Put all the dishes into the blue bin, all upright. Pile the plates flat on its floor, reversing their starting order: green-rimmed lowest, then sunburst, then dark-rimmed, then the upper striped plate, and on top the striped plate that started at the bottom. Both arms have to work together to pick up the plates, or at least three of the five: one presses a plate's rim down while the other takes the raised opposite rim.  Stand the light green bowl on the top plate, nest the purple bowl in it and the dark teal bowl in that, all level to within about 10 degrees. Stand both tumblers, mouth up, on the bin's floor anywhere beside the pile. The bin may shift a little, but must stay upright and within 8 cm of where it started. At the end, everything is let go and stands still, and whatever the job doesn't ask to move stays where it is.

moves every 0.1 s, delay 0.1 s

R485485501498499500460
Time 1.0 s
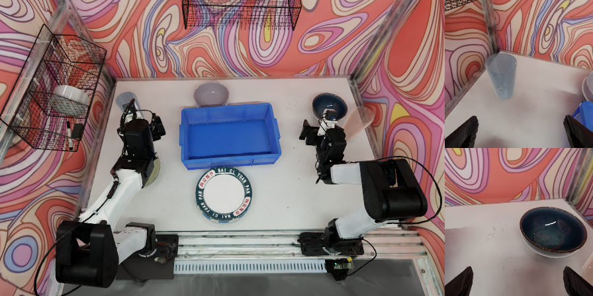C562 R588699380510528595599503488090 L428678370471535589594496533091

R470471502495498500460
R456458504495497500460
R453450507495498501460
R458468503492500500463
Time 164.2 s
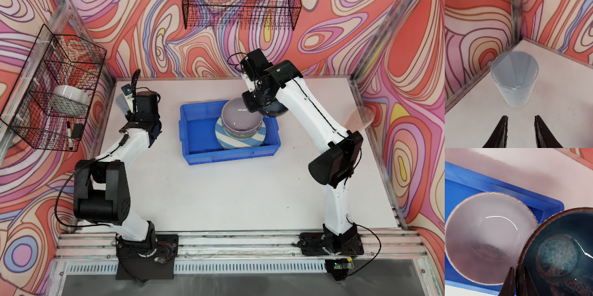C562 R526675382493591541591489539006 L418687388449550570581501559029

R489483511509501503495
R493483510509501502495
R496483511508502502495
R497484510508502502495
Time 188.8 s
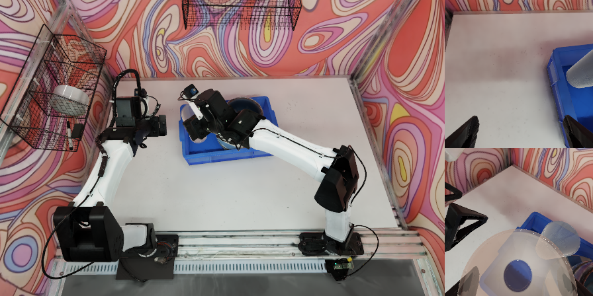C562 R475667365447560559574499567078 L436682371501572569600500499089

R502499500
R502499500
R502499500
R502499500
R502499500
R502499500
R502499500
R502512500
R502524500
R502538500
R501542500
R499539501
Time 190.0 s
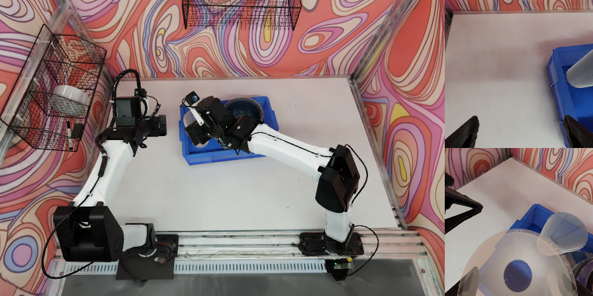C562 R477677364448562558574499567078 L436682371501572569600500499089

R497533503502500503490
R496522504502500503490
R495520504502500503490
R496522504
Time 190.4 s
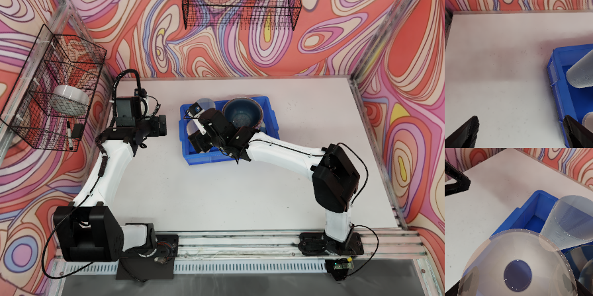C562 R477686363448562559574499567078 L436682371501572569600500499089

R498528503
R499530502
R498529501
R498530501
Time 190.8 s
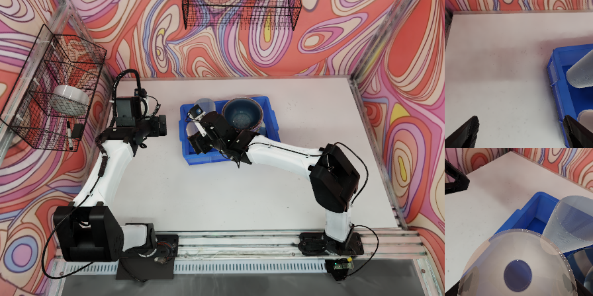C562 R476688364446559560574499567078 L436682371501572569600500499089

R499531501498500498490
R500532501498500497490
R500532501498500497490
R500530501498500497490
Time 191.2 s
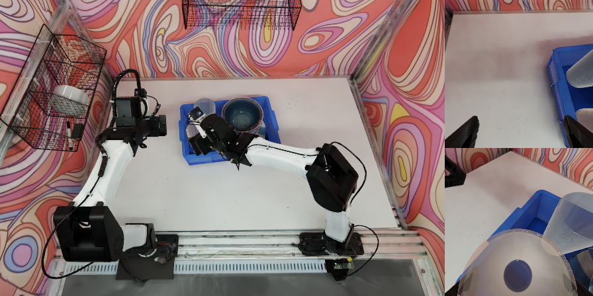C562 R476691364445558560574500567078 L436682371501572569600500499089

R500527500498500497490
R500525500497500497490
R501523500497500497490
R501523500497500497490
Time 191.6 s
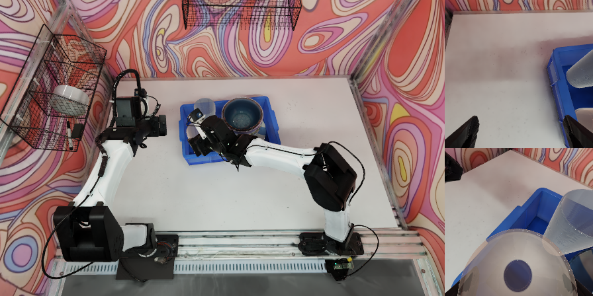C562 R476692364445558561574500567078 L436682371501572569600500499089

R501523500497500497490
R501523499497500497490
R501521499498500497490
R501515498
R500505500
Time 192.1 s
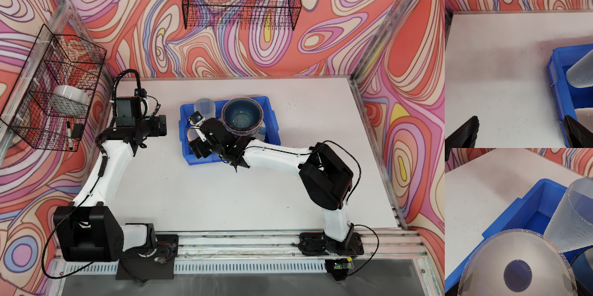C562 R476697364446560560574499567078 L436682371501572569600500499089

R501503500
R501504500
R501503499
R501503499
R501503499
R501503499
R501503499
R501503499
R501503500
R502503500
R501503499499500499514
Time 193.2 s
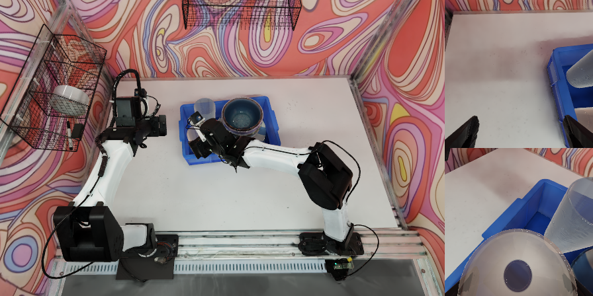C562 R476697364446559560574499567078 L436682371501572569600500499089

R501503499499500499513
R501503499499500499511
hold
hold
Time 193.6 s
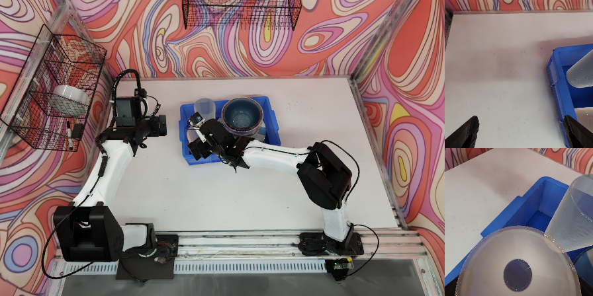C562 R476698364447560560574499567089 L436682371501572569600500499089

hold
R508485492
R515472484
R521458478
R523441476502500503500
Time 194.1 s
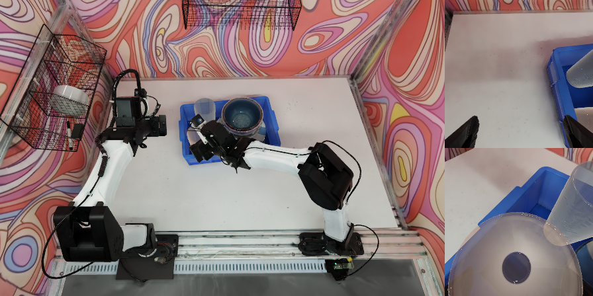C562 R479700362449564558574498567089 L436682371501572569600500499089

R525440474502500504500
R531455471501500502500
R537476471498500498500
R540490472497500496500
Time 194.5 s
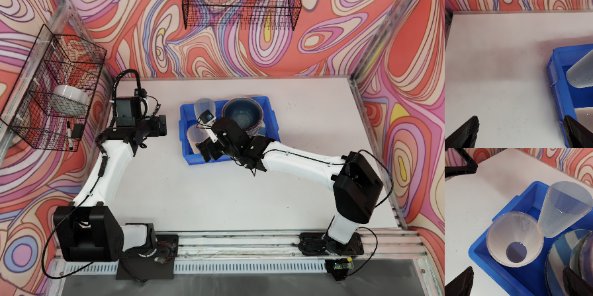C562 R487685355447561558574500568089 L436682371501572569600500499089

R540493473497499497500
R541492473497499498500
R541488475498499498500
R540486475498499499500
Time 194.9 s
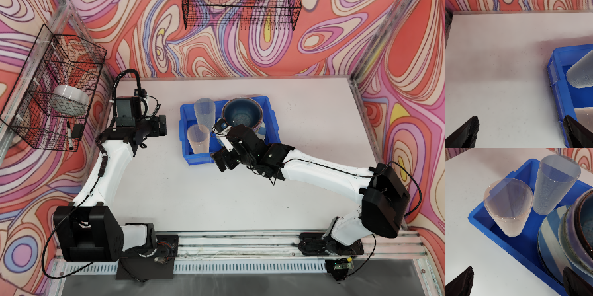C562 R499685346450566555573499568089 L436682371501572569600500499089

R541489476498499498500
R542492476497499497500
R542495475497498497500
R542496475496498496500
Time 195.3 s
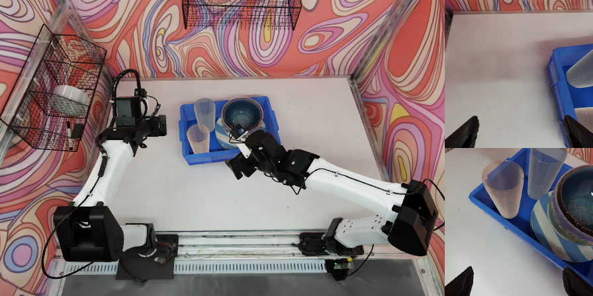C562 R511683338451569554573500568089 L436682371501572569600500499089

R542497474496498496500
R542497474496498496500
R542499473496497496500
R540500474496497495500
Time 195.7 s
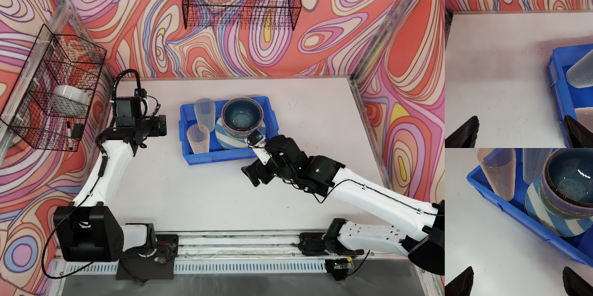C562 R524682331452571551573500568089 L436682371501572569600500499089

R530501479497497496500
R525502481497497496500
R522504483497497496500
R522503485497498496500
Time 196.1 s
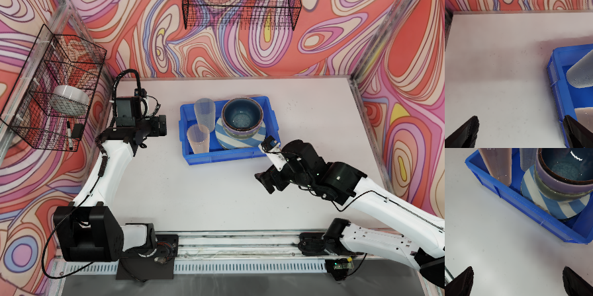C562 R533681326454574549573500569089 L436682371501572569600500499089

R519501487498498497500
R516500488498498498500
R513501489499497498500
R512501490499498498500
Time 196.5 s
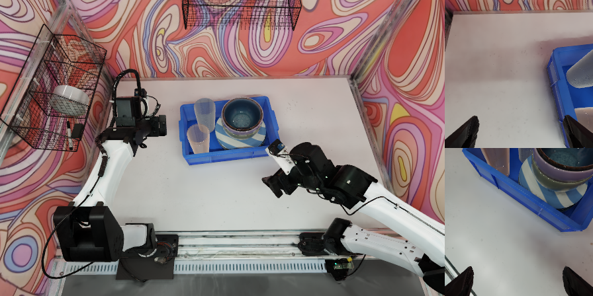C562 R538681323455576547573500569089 L436682371501572569600500499089

R511500491499498498500
R511500492
R511500492
R509499493
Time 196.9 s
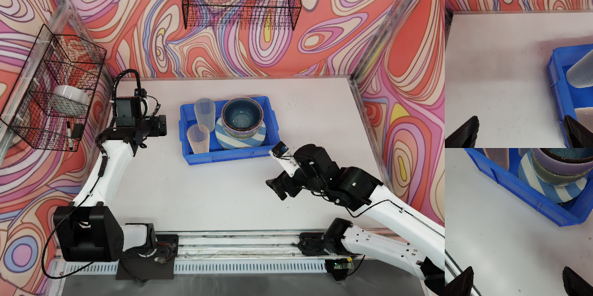C562 R540682321456577547572500569089 L436682371501572569600500499089

R506500494
R504500496
R503500497
R502499497
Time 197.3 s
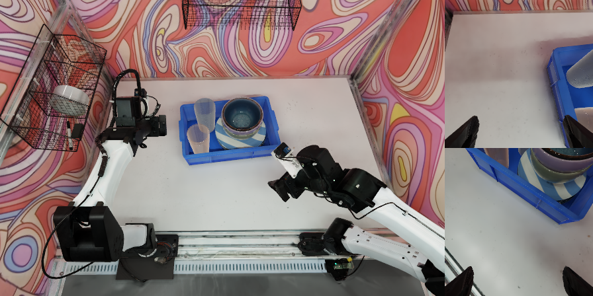C562 R542682320456577546572499569089 L436682371501572569600500499089

R502499497
R502499498
R501499498
hold
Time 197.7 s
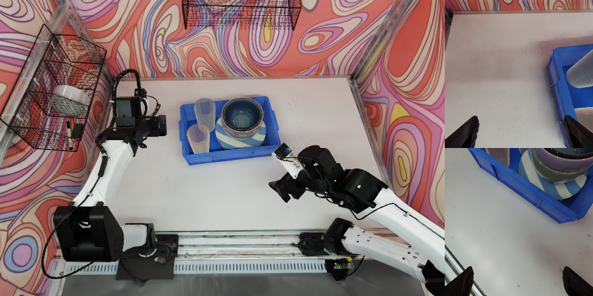C562 R542681320456577546571499570089 L436682371501572569600500499089

hold
hold
hold
hold
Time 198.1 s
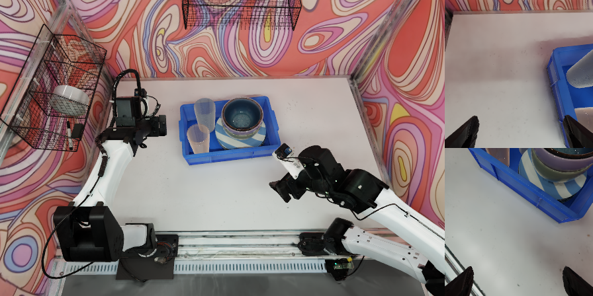C562 R542681319456577546571499570089 L436682371501572569600500499089

hold
hold
hold
hold
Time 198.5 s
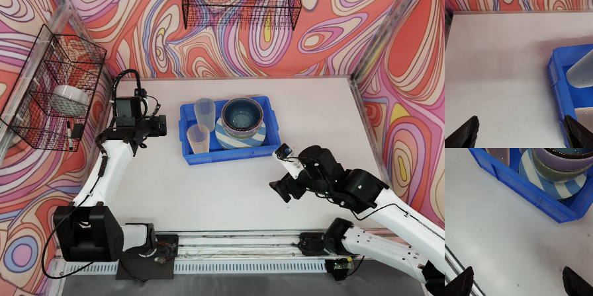C562 R542681319456577546571499570089 L436682371501572569600500499089

hold
hold
hold
hold
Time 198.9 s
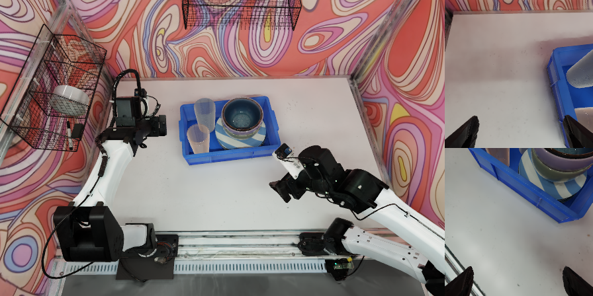C562 R542681319456577546571499570089 L436682371501572569600500499089

done
